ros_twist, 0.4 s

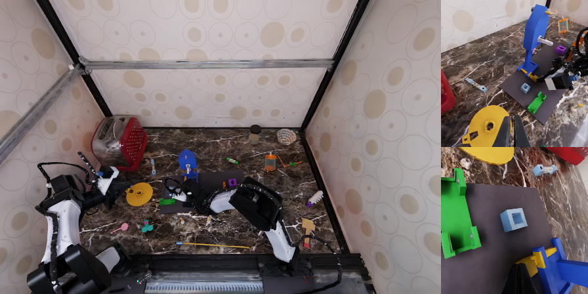R 304 111 36, 57 55 -62, 80 -21 56, 0. L 242 303 206, 65 -61 -45, -68 -74 1, 6. Camera -127 -56 885, 64 -1 -77, -1 -100 0

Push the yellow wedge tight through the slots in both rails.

right_twist: {linear: {x: 0.027, y: 0.004, z: 0.001}, angular: {x: 0.00, y: 0.01, z: 0.01}}
right_gripper: {position: 0.000}
left_twist: {linear: {x: 0.000, y: 0.000, z: 0.000}, angular: {x: 0.00, y: 0.00, z: 0.00}}
left_gripper: {position: 0.006}
